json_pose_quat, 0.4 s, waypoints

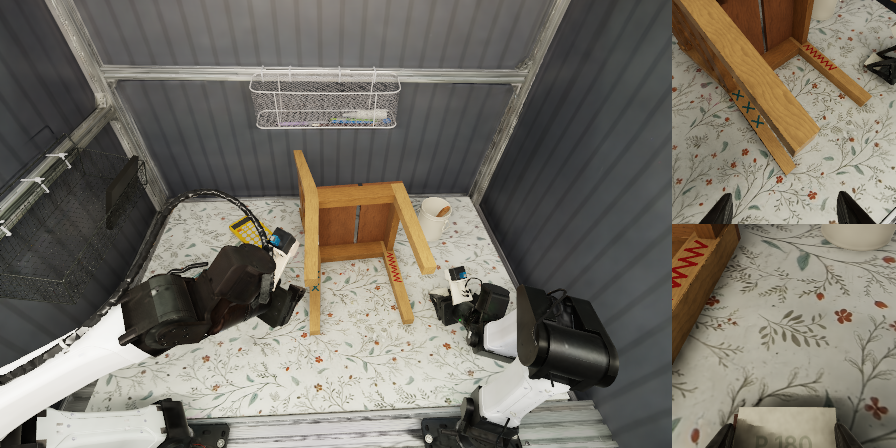R 332 -326 28, 82 23 -53, 27 -96 -1, 54. L 204 71 291, 63 -43 -64, -56 -83 0, 58. Camera -121 -5 805, 68 -3 -73, -2 -100 2
{"right": {"position": [0.332, -0.326, 0.028], "rotation": [0.072, -0.866, -0.115, -0.482], "gripper": 0.054}, "left": {"position": [0.204, 0.071, 0.291], "rotation": [0.123, 0.867, -0.267, 0.403], "gripper": 0.058}}

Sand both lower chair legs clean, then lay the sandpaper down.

{"right": {"position": [0.335, -0.326, 0.036], "rotation": [0.073, -0.856, -0.126, -0.495], "gripper": 0.050}, "left": {"position": [0.203, 0.070, 0.291], "rotation": [0.126, 0.867, -0.267, 0.402]}}
